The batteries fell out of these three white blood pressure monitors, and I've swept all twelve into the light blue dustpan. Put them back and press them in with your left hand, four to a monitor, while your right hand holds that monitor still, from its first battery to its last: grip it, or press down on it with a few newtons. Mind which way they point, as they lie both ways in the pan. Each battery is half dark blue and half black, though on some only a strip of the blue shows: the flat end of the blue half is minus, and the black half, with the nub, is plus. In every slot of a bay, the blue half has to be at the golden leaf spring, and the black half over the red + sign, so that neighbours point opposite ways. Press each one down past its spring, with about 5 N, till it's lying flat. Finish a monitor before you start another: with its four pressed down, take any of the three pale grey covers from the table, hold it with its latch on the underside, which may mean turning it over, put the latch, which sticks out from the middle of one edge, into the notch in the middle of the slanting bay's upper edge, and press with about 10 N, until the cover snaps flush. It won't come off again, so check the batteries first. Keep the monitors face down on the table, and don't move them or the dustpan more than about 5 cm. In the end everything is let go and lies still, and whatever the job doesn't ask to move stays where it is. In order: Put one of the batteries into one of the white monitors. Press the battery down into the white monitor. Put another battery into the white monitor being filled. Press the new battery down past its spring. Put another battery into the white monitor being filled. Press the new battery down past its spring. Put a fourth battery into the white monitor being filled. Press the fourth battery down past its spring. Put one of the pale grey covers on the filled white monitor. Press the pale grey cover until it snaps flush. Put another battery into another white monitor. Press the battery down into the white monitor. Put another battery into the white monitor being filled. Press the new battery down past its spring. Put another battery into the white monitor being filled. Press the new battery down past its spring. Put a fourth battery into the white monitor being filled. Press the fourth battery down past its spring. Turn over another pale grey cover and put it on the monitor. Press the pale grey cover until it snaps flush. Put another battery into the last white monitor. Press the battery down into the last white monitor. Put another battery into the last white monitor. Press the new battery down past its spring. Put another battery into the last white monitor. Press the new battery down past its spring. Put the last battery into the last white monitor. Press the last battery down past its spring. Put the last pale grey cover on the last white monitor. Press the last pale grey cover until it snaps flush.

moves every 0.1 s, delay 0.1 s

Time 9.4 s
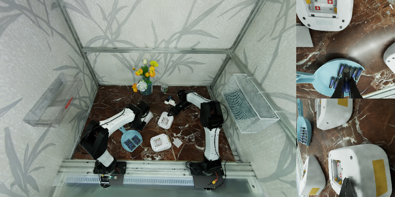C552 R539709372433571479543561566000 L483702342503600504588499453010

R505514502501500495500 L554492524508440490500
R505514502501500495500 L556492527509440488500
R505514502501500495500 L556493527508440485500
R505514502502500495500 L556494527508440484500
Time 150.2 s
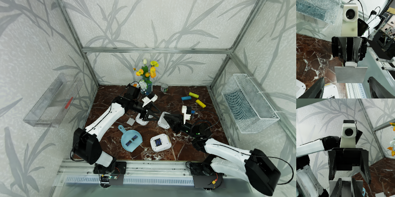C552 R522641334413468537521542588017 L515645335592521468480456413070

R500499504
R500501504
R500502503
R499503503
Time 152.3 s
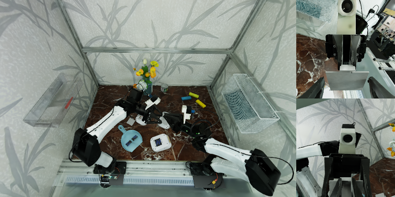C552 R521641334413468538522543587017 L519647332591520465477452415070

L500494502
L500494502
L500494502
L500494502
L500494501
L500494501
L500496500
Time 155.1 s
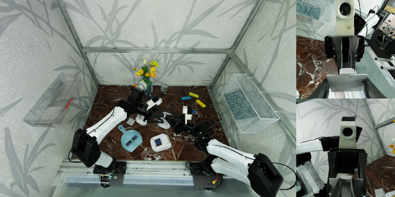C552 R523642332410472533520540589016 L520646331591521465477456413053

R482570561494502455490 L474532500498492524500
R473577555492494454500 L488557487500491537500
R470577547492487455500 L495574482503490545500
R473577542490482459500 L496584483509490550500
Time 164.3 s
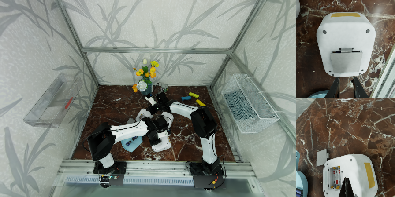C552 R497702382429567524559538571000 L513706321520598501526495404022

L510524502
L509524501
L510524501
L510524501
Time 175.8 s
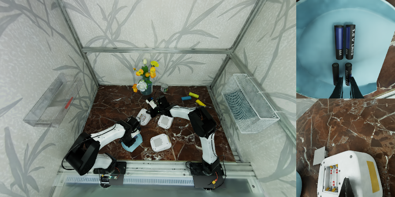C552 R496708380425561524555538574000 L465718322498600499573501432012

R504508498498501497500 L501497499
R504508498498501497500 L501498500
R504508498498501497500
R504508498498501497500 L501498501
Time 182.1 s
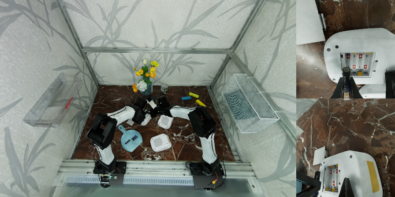C552 R496708380425561524555538574000 L488711366518595525553469579010

R504513498498501497500 L500497510
R504513498498501497500 L500498507
R504513498498501497500 L500499503
R504513498498501497500
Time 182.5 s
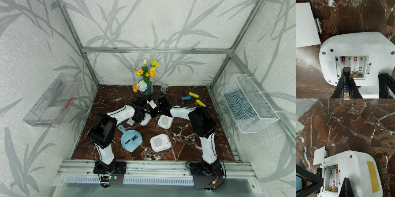C552 R496708380425561524555538574000 L487711368519595527551467579010

R504513498498501497500
R504513498498501497500
R504513498498501497500
R504513498498501497500 L499502501501499499500
R504513498498501497500 L498504501
R504513498498501497500 L498505501
R504513498498501497500 L498507498
R504513498498501497500 L498508495
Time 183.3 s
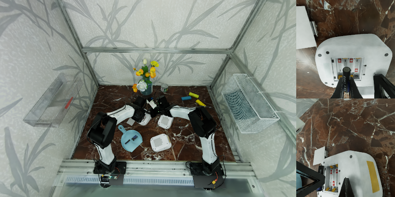C552 R496708380425561524555538574000 L488710370520594529550465579010

R504513498498501497500 L498510494
R504513498498501497500 L498512493
R504513498498501497500 L498513493
R504513498498501497500 L497513493
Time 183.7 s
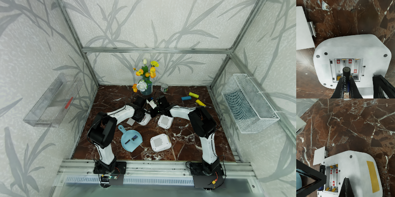C552 R496708380425561524555538574000 L488710370520593530550464579010

R504513498498501497500 L497513493
R504513498498501497500 L498511494
R504513498498501497500 L498509494
R504513498498501497500 L498508494
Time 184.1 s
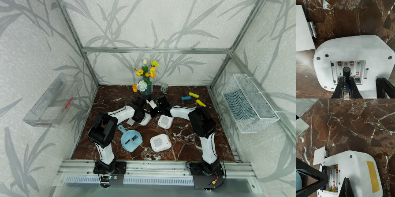C552 R496708380425561524555538574000 L488712370520593530550464579010

R504513498498501497500 L498507493
R504513498498501497500 L497507493
R504513498498501497500 L498506494
R504513498498501497500 L499504496
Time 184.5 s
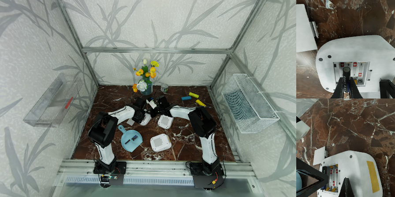C552 R496708380425561524555538574000 L487713369520594529550465579010

R504513498498501497500
R504513498498501497500
R504513498498501497500
R504513498498501497500
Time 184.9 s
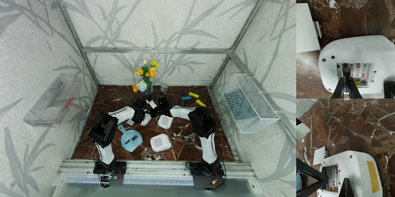C552 R496708380425561524555538574000 L487714368519594528550466579010

R504513498498501497500
R504513498498501497500
R504513498498501497500 L500500500500500499514
R504513498498501497500 L501499500500500499506
R504513498498501497500
R504513498498501497500
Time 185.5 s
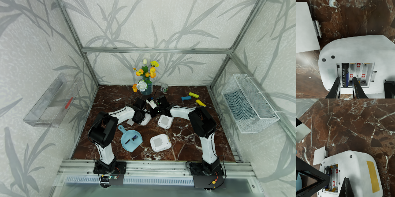C552 R496708380425561524555538574000 L487714368520594528550466579020

R504513498498501497500
R504513498498501497500
R504513498498501497500
R504513498498501497500
R504513498498501497500
R504513498498501497500 L500499500501500500484
R504513498498501497500 L499499500501500500484
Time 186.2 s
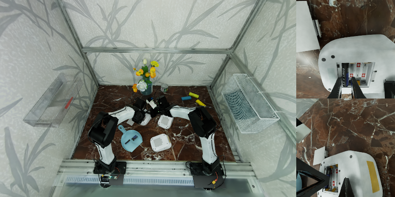C552 R496708380425561524555538574000 L487714368520594528550466580010

R504513498498501497500
R504513498498501497500 L500499501
R504513498498501497500
R504513498498501497500 L500499501
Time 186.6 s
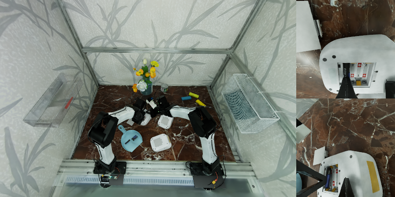C552 R496708380425561524555538574000 L487714368520594528550466580000

R504513498498501497500 L500502501500500500500
R504513498498501497500 L500505501499500501500
R504513498498501497500 L500509500498500502500
R504513498498501497500 L500513500497500502500
R504513498498501497500 L500513500497500502500
R504513498498501497500 L500513500497500502500
R504513498498501497500 L500513500497500502500
R504513498498501497500 L500513500497500502500
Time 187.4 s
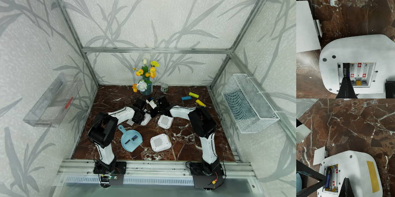C552 R496708380425561524555538574000 L487714368520594528550466580000

R504513498498501497500 L499511500497500502500
R504513498498501497500 L499508499498500502500
R504513498498501497500 L499508499498500502500
R504513498498501497500 L499508499
R504513498498501497500 L499508499
R504513498498501497500 L499508499
R504513498498501497500 L499508499
R504513498498501497500 L499508499
R504513498498501497500 L499508499
R504513498498501497500 L499508499
R504513498498501497500 L499508499
R504513498498501497500 L497496496498500502514
R504513498498501497500 L494483492498500502505
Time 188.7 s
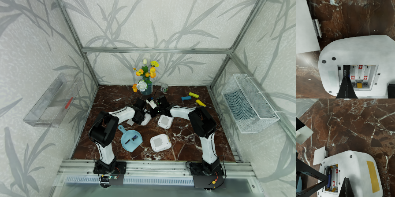C552 R496708380425561524555538574000 L487715368520594527550467580000

R504513498498501497500 L490467484498507504512
R504513498498501497500 L486453474498514506508
R504513498498501497500 L487452471501529509508
R504513498498501497500 L488463467501542512500
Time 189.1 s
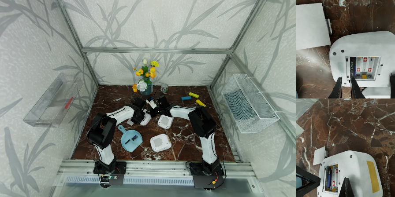C552 R496708380425561524555538574000 L485710364518596523557471577015

R504513498498501497500 L487482460499552516500
R504513498498501497500 L487492456497558518500
R504513498498501497500 L488493455497561517500
R504513498498501497500 L488493454497562516500
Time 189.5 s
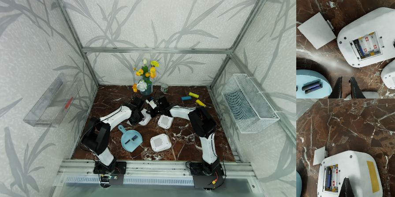C552 R496708380425561524555538574000 L482705358515597518583478550015

R504513498498501497500 L487496454496563514500
R504513498498501497500 L486498455496563514500
R504513498498501497500 L486500456496563512500
R504513498498501497500 L486500456495564511500
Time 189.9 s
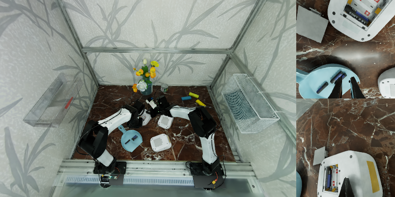C552 R496708380425561524555538574000 L479705345508599506599492489015

R504513498498501497500 L488510461496556510500
R504513498498501497500 L491520466497549508500
R504513498498501497500 L495525476498533505500
R504513498498501497500 L500522488500520502500
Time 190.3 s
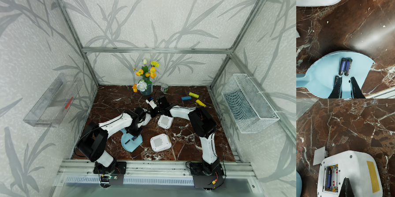C552 R496708380425561524555538574000 L476711333500600497581498442015

R504513498498501497500 L503514498502511500500
R504513498498501497500 L504511499502507500500
R504513498498501497500 L502505499502505500500
R504513498498501497500 L501501498501504500500
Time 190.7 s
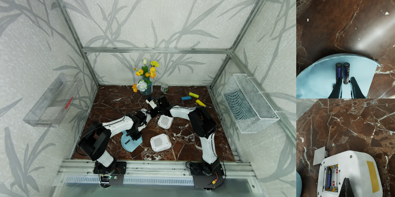C552 R496708380425561524555538574000 L476717332500600498575499433015

R504513498498501497500 L500499497500503501500
R504513498498501497500 L499498496500503501500
R504513498498501497500 L499499495499503501500
R504513498498501497500 L499498495499503501500
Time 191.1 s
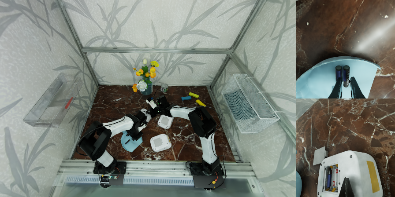C552 R496708380425561524555538574000 L477717332500600499574499433015

R504513498498501497500 L498498495499503501500
R504513498498501497500 L498498496
R504513498498501497500 L498498497
R504513498498501497500 L498498498
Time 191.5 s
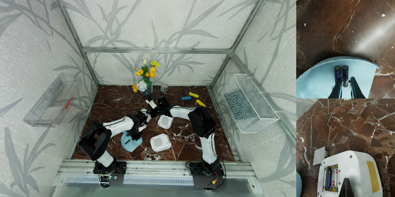C552 R496708380425561524555538574000 L477718332500600499572499431015

R504513498498501497500 L499499499
R504513498498501497500
R504513498498501497500
R504513498498501497500
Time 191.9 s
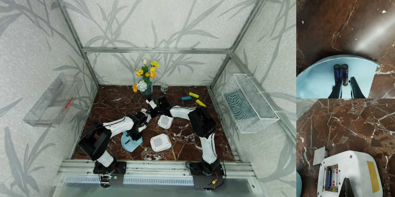C552 R496708380425561524555538574000 L477718331500600498572499431015

R504513498498501497500 L496501502501499500485
R504513498498501497500 L491505504501499500485
R504513498498501497500 L492505504
R504513498498501497500 L495503505
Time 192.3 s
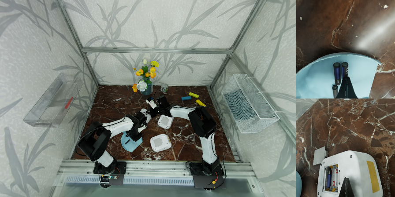C552 R496708380425561524555538574000 L475718330499600497572499430000

R504513498498501497500 L500500507
R504513498498501497500 L501500506
R504513498498501497500 L501500505
R504513498498501497500 L501500503
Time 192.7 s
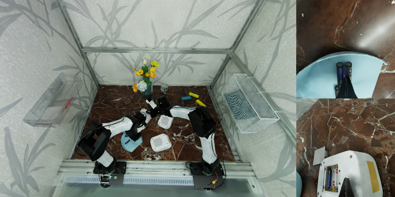C552 R496708380425561524555538574000 L475719331499600498572499430000

R504513498498501497500 L500500502
R504513498498501497500
R504513498498501497500
R504513498498501497500
